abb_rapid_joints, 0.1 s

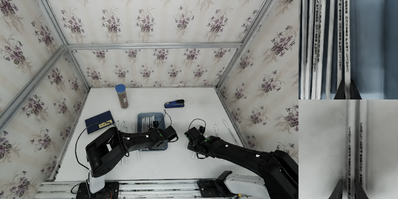R joints 31 78 29 -29 20 53, 217 -234 14, 38 -17 -91, -40 -92 1, 16. L joints -59 111 68 -35 -20 -58, 247 9 23, 41 2 -91, 3 -100 -1, 6. Camera -60 51 789, 65 -1 -76, -2 -100 0
T_ROB_R: MoveAbsJ [30.8,77.7,28.7,-28.6,20.1,52.9], vmax, fine, tool0;
T_ROB_R: g_MoveTo 15.9;
T_ROB_L: MoveAbsJ [-59.3,110.6,67.8,-34.9,-20.4,-58.1], vmax, fine, tool0;
T_ROB_L: g_MoveTo 6.1;

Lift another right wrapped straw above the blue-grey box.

T_ROB_R: MoveAbsJ [30.8,77.9,28.6,-28.7,20.0,53.5], vmax, fine, tool0;
T_ROB_R: g_MoveTo 16.4;
T_ROB_L: g_MoveTo 5.0;
